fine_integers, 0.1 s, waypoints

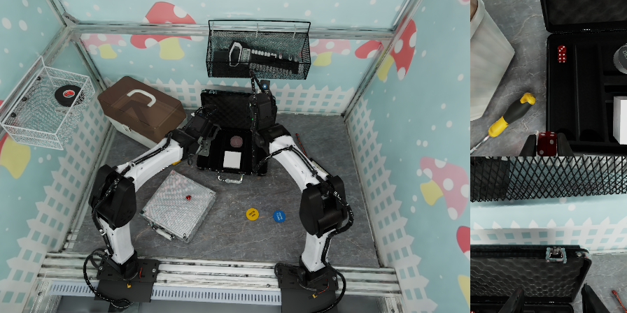R 541 -131 279, 93 -5 -36, -5 -100 0, 48. L 441 105 140, 58 5 -81, -7 -99 -11, 15. Camera -108 -49 945, 53 1 -85, 4 -100 2
54053,-13060,27856,25684,-712,17607,4792,44092,10531,13996,-29073,1511,-9235,1519

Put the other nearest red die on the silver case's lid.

53956,-13165,27836,25717,-670,17577,4702,42682,10819,17685,-29013,1367,-11317,1116
